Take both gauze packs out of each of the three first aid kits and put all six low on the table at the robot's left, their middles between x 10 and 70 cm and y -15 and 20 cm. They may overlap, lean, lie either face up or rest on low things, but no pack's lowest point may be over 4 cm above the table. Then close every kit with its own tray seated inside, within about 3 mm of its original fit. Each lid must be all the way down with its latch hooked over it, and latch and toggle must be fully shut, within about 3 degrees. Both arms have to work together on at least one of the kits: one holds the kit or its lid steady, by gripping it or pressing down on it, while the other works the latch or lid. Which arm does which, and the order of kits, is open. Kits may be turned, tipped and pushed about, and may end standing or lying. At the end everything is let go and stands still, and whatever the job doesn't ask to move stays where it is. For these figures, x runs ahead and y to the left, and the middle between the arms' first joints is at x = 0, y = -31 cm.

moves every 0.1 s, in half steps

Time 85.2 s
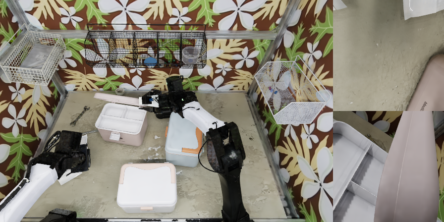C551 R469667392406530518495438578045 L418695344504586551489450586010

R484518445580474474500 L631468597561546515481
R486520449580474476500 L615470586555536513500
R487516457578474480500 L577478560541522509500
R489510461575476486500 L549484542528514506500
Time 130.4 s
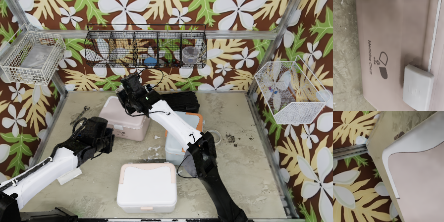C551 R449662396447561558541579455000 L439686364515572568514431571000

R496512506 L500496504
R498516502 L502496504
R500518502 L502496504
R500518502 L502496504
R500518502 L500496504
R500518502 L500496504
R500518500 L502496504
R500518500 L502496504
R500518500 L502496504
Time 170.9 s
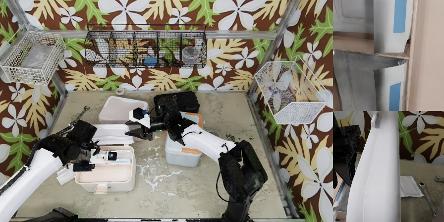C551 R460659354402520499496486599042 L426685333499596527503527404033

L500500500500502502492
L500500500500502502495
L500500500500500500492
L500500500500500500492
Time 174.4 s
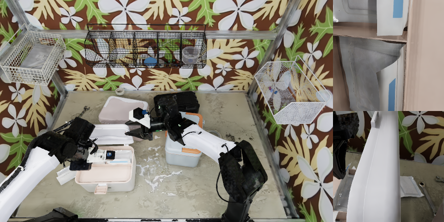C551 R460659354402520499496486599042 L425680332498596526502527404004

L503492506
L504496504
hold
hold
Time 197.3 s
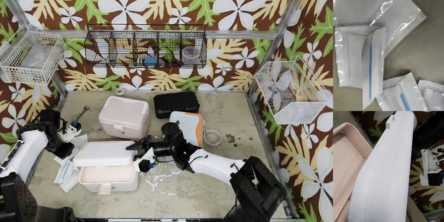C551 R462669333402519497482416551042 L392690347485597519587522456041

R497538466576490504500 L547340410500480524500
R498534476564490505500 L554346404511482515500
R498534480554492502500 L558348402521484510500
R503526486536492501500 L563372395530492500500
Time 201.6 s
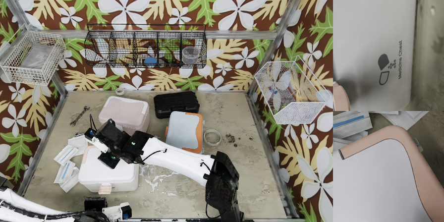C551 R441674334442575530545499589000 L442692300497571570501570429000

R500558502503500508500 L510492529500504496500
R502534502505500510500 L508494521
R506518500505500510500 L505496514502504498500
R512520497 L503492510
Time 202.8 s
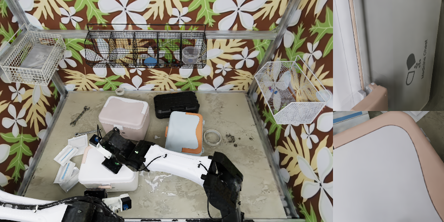C551 R441680334437571532545499589000 L442687306497572570500570428000

R519526488497500492500 L512484523502504494500
R519526488497500492500 L512486523502502494500
R519526488495500490500 L510488519502502494500
R519526488495498490500 L511490513502502494500
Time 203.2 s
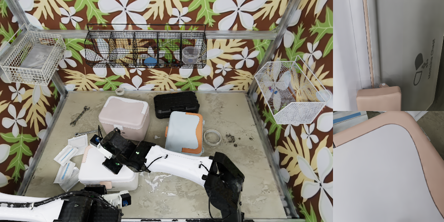C551 R441680334437570533545499589000 L441686308497572569500570428000

R515524487495498490500 L511490509502500494500
R515524487495498490500 L511492509502500494500
R511522491495498492500 L511492507503500492500
R511522491495498492500 L511492507503500492500
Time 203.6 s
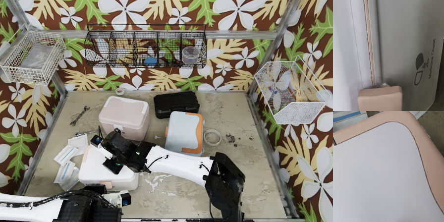C551 R442680333437570533545498589000 L441686308497572569500569428000

R511522491495498492500 L511492507503500492500
R511522493495498492500 L511492507503500492500
R509520493495498492500 L510494505502500494500
R509520493497498494500 L510494503
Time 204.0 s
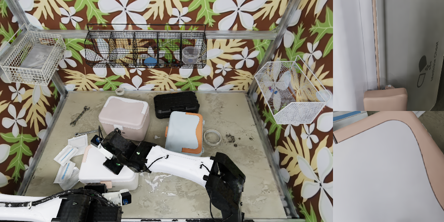C551 R442680333438571533545499589000 L442685309498571570501570429000

R508520495497500494500 L508496503
R506520495497498494500 L504498500
R506520495497500494500
R506520495497500494500
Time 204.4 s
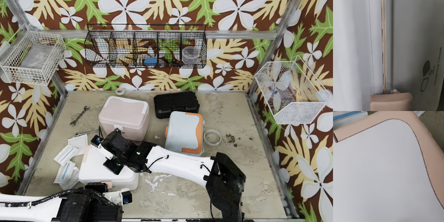C551 R442680333438571533545499589000 L443685309499571571502571429000

R506520495497500494500
R506520495497498494500
R506520495497498494500
R506520495497500494500
R506520495497500494500
R506520495497500494500 L500504498
R506522495497498494500 L502506500
R506524495497498494500 L502512500
R508526495497500494500 L504518502
R509528493497500494500 L502524502
R511528493497500494500 L500528502
R508528495497500492500 L496530502
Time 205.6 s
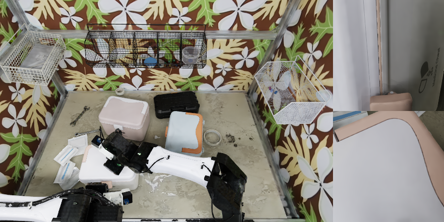C551 R443680333437570533545499589000 L443686309500571571502571429000

R508528495495498492500 L492528503
R506528495495498492500 L490522497500496502500
R506528495495498492500 L489516493500494500500
R506528495495498492500 L489516483500494500500
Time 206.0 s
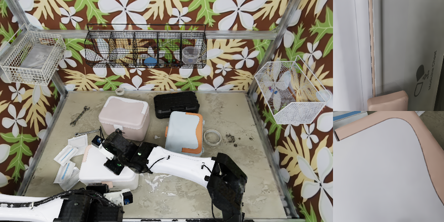C551 R443680333437570533545498589000 L443687309500571570504570429000

R506528495495500492500 L490516477
R506528495495498492500 L492520479500498504500
R506528495495498492500 L491520485
R506528495495498492500 L489518493
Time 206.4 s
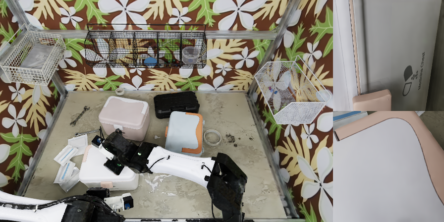C551 R443680333437570533545498589000 L444688306501571571504571429000

R506528495495498492500 L486518495500498506500
R506528495495498492500 L484516497500498506500
R506528495495498492500 L484516497499500508500
R506528495495498492500 L484514499499498508500
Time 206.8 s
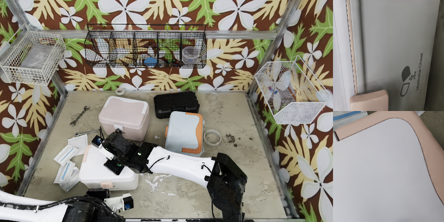C551 R443680333437570533545498589000 L444689306501571571504571429000

R506528495495498492500 L484514499499498508500
R506528495495498492500 L488512499500498506500
R506528495495498492500 L492508497
R506528495495498492500 L496504498
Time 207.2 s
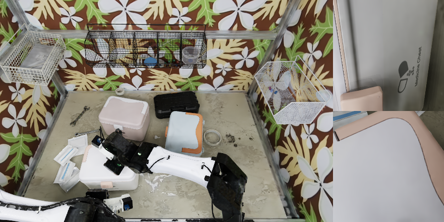C551 R443680333437570533545498589000 L443690306499570571503571430000

R506528495495498492500
R506528495495498492500
R506528495495498492500
R506528495495498492500
R506528495495498492500
R506528495495498492500
R506528495495500492500 L505500506500504500500
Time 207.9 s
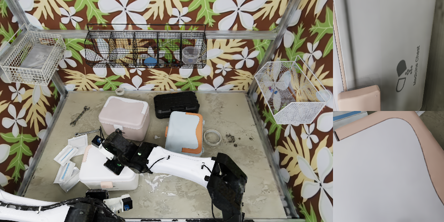C551 R443680333437570533545498589000 L443690306498571571503571429000

R507528493495500492500 L509500511500508502500
R507528491495500492500 L510500525500508500500
R507528487495500492500 L511498535500506498500
R507528485495498492500 L509496535
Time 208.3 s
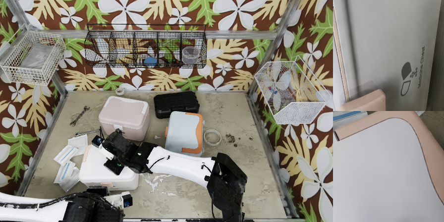C551 R443680333437570534546498589000 L442691309498572569502569428000

R508528481495498492500 L510494531502504496500
R506528480495498492500 L508492525506502498500
R504528480495498494500 L504492520508500499500
R501528482495498494500 L505492516508500499500
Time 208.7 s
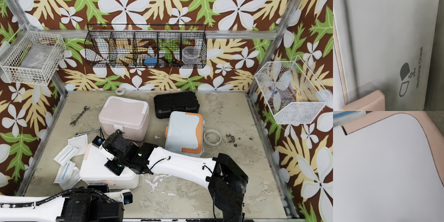C551 R443680333438570534546497589000 L442691310498574568501568426000

R501528484495496494500 L505492516508500497500
R501528484495496494500 L505492516508500497500
R501528486495496494500 L505492514510500497500
R501528484493496493500 L505490514510500497500
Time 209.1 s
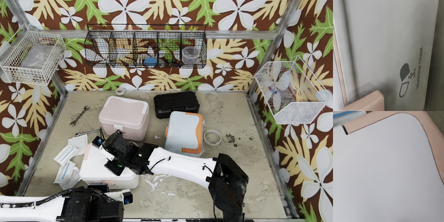C551 R443680332438570534546497589000 L442692310498574568501568426000

R501528484493496493500 L505490514510500497500
R501528484493496493500 L505490514508500497500
R501528484493496493500 L505488512508500497500
R501528486495496494500 L505490506506500497500
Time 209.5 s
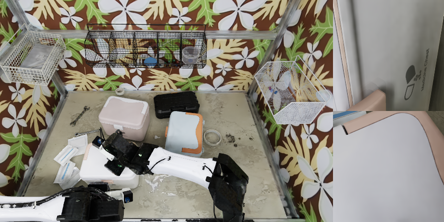C551 R443680332438570534546497589000 L442692311498572569501569428000

R501528484493496493500 L504492504
R501528484493496493500 L504492504
R501528486493496493500 L502492504
R501528484493496493500 L502492504
R501528486495496494500 L502492504
R501528486495496494500 L502492504
R501528484493496493500 L502494504
R501528484493496493500 L502494504
R501528484493496493500 L502494504
R501528486495496494500 L502494502
R499528486495496494500 L502496502
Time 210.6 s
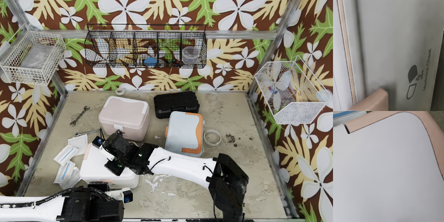C551 R444680332438570534546497589000 L442691312498571570501570429000

R499528486495498494500
R499528486495498494500
R501528486495498494500
R499528486495496494500 L498496500
R499528486495496494500 L496496500500498500500
R501528488493496493500 L493492493500494500500
R501528490493496493500 L491488485500494500500
R503528492493496491500 L488484473498492500500
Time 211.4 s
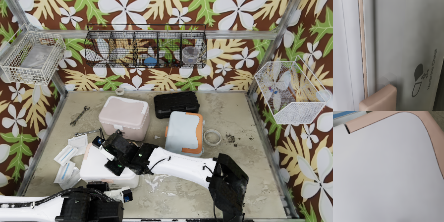C551 R444680332438570534546497589000 L442688312499569573504573431000

R504528494493496489500 L485488461496492502500
R508514495491496487500 L484498447490494505500
R510502495491498485500 L481504438483496509500
R506474500491498487500 L482512446481496510500
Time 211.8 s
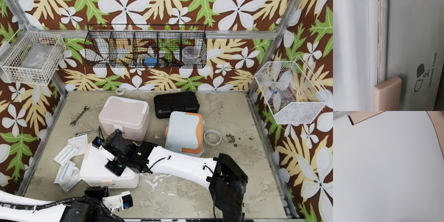C551 R445680331441575531545499589000 L445683307503565576505576435000

R499444508495500492500 L482514454481496512500
R486418519500500500500 L477522466481496514500
R471392530507502511500 L474526472481496514500
R457384539516502525500 L472528476479494516500
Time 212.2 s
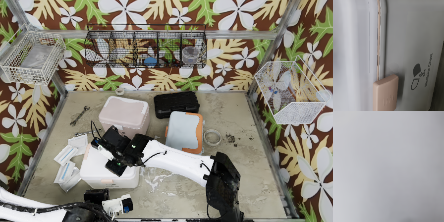C551 R449679328453585523544500590000 L446682305505564577506576436000

R446380544521502536500 L474528478479494516500
R448392544523502538500 L474528476479496516500
R446396544523502538500 L474530476479496516500
R442398547525502540500 L476530476479496514500
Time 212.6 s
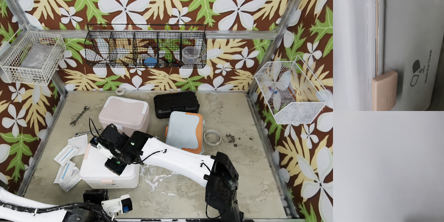C551 R449677328455586522544500590000 L445682304503565576505576435000

R442398547525502540500 L480528478481496512500
R440400547525502542500 L486524481483496509500
R440400547525502542500 L487520485485496507500
R442406545523502540500 L491514489490498505500
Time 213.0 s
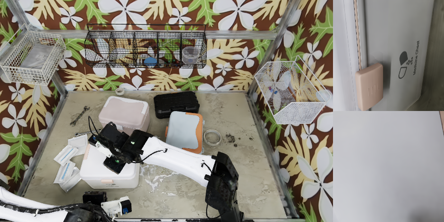C551 R447674329451584523543500590000 L443684302499569572503572431000

R449418538521502536500 L495510494494498503500
R459436531518502530500 L496506498
R468454523512502523500
R476462520510502519500
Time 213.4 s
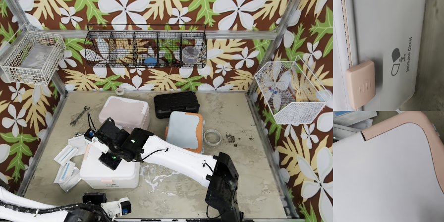C551 R443669331444579527543500590000 L443685302498571570503570429000

R483466517509502515500
R487472511507502513500
R492478505505502508500
R496484502
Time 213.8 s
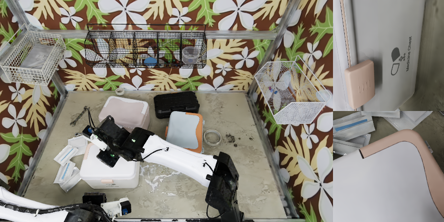C551 R441666333441575530544499590000 L442686302498571570503570429000

R500490498
R502494496
R502500496
R502504496
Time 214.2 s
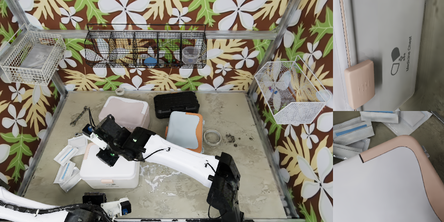C551 R441664333440573531544499590000 L442686302498571570502570429000

R502506498
R502506498
R502506498
R502506498
R502506498
R502506498
R502506498
R513510491486508499500
R526516482472514502500
R561522461454524502500
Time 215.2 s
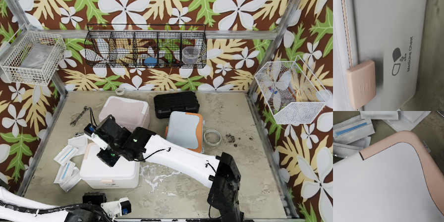C551 R443665332441575529548504588000 L443685302498571571502571429000

R595524446437532505500
R632516430435530507500 L508494497492502505540
R649506420439526509500 L515490493485504511540
R661506421441524511500 L544470498467502511540
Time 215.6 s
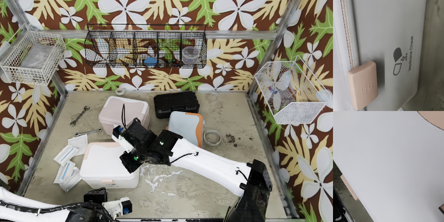C551 R465667323442580517561528574000 L444685302496572569500569428043

R661506425441524513500 L570452500449500508536
R656516459433544511500 L598442528432496494528
R650524482425562508500 L613444547423498484510
R636522525432578502500 L620452580424508470500
